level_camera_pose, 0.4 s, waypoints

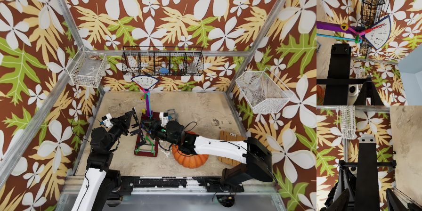R -72 597 348, -86 16 48, 14 99 -7, 56. L -145 551 381, 48 -2 88, -14 -99 6, 6. Camera 881, 0 78 63, 100 0 0
R482649337414516548514599493056 L464638345548498588486401506006

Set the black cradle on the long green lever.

R479650337413516547515599492057 L464638345549500587486401508000
